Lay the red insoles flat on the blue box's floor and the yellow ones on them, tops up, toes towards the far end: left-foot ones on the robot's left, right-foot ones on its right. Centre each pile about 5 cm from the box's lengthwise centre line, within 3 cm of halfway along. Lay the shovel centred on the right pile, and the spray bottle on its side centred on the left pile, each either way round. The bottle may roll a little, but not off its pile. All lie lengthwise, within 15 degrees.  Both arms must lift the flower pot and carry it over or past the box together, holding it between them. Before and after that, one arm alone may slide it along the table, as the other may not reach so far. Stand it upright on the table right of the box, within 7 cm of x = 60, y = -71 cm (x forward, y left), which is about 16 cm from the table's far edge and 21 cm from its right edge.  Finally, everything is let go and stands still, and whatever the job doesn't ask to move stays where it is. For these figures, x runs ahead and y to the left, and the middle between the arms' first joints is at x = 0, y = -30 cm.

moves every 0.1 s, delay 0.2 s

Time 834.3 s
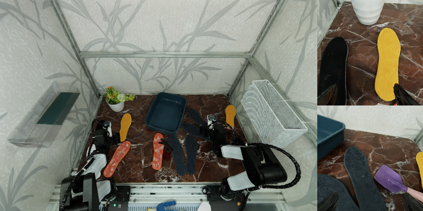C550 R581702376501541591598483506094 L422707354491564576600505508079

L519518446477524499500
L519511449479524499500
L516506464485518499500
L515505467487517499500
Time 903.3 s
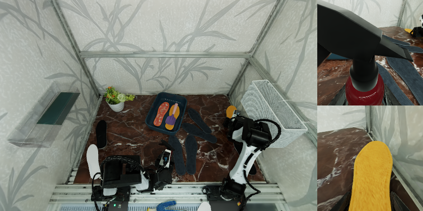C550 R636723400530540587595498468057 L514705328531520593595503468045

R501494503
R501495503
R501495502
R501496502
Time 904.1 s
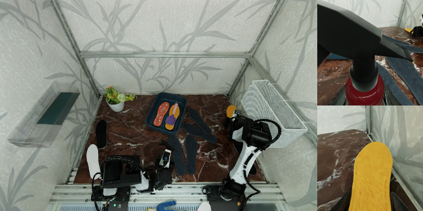C550 R636721401530538587595498468057 L514705328531520593595503468045

hold
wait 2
R498495501504500499500
R497489501507500498500
R484484501510499496500
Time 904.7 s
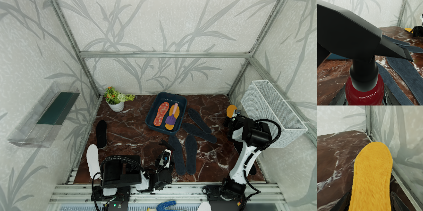C550 R636721401531537588595498468057 L514705328531520593595503468045

R470484499510499495500
R466490497507499496500
R463491497504500497500
R466491496502502497500
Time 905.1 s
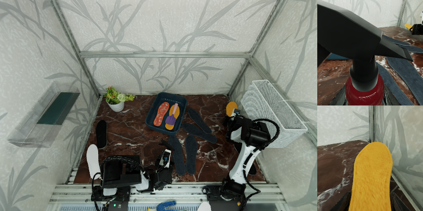C550 R629715403529527592595498470057 L514705328531520593595503468045

R463492494501503497500
R472497494500503498500
R473500492498504498500
R473501491496504499500
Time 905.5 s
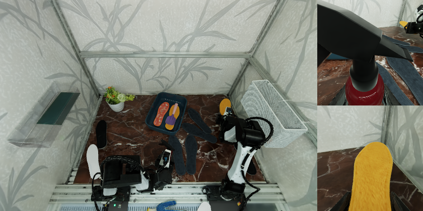C550 R616710404528522594596496472057 L514705328531520593595503468045

R467499490495504499500
R473503492495503499500
R474506491493503500500
R475509489491504500500
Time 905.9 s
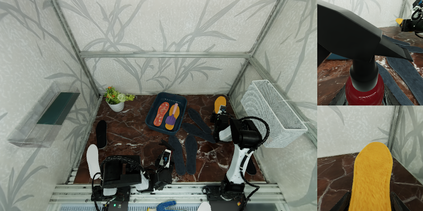C550 R604704405528518594596496473057 L514705328531520593595503468045

R469506489490504500500
R475506490492503500500
R474506492491503500500
R475506493490504500500
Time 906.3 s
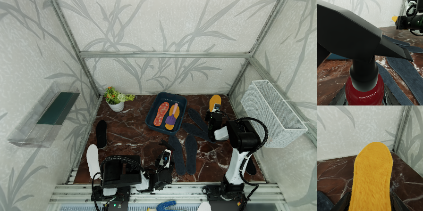C550 R593700404527520594596496473057 L514705328531520593595503468045

R470501494490504500500
R475500495493502500500
R476501495493503500500
R476505494491503500500
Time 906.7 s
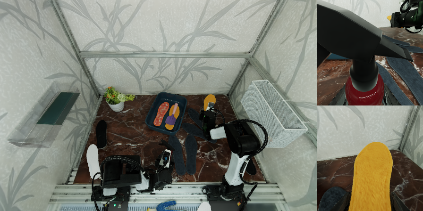C550 R583697404526524594597497474057 L514705328531520593595503468045

R469502495490503500500
R474502495492502499500
R475502494493503499500
R476505493492504499500
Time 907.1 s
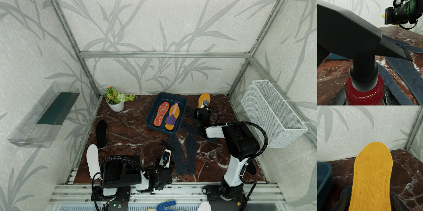C550 R572693404524527593597498475057 L514705328531520593595503468045

R469504494491503499500
R475504495492502498500
R475506495492503498500
R475509494491504497500
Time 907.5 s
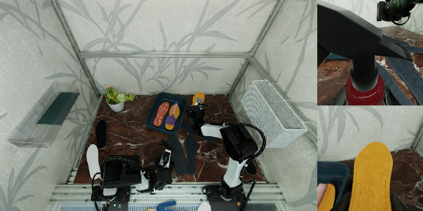C550 R561689404523529593597500476057 L514705328531520593595503468045

R469508495491504497500
R475513494492502497500
R475523494490502496500
R475532494488503494500
